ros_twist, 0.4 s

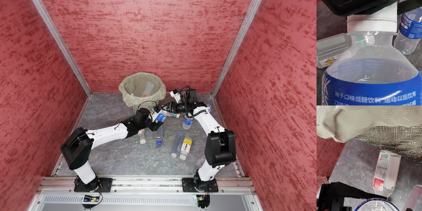R 384 -109 234, 25 87 -42, 47 -49 -74, 62. L 345 -69 165, 54 -66 -52, -77 -64 0, 57. Camera -126 -60 885, 64 -1 -77, 0 -100 1

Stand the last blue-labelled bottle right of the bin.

right_twist: {linear: {x: 0.000, y: 0.000, z: -0.002}, angular: {x: -0.02, y: 0.00, z: -0.01}}
right_gripper: {position: 0.021}
left_twist: {linear: {x: 0.001, y: 0.002, z: -0.003}, angular: {x: 0.01, y: 0.00, z: 0.02}}
left_gripper: {position: 0.046}
